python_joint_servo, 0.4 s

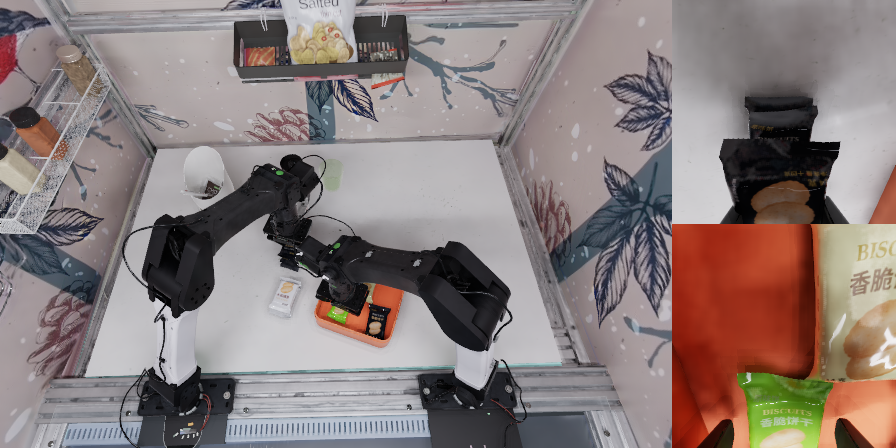R joints 53 107 71 -52 1 79, 197 -39 26, 0 0 -100, -44 -90 0, 60. L joints -34 121 101 -70 0 -14, 337 85 74, -2 1 -100, -33 -95 0, 41. Camera -91 -34 866, 52 1 -85, -2 -100 -2
right.servo_j([0.930, 1.874, 1.232, -0.915, 0.012, 1.381])
right.gripper.move(0.060)
left.servo_j([-0.587, 2.109, 1.763, -1.230, -0.005, -0.249])
left.gripper.move(0.041)

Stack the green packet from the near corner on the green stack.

right.servo_j([0.921, 1.877, 1.208, -0.892, 0.013, 1.381])
right.gripper.move(0.055)
left.servo_j([-0.569, 2.149, 1.752, -1.178, -0.003, -0.245])
left.gripper.move(0.060)
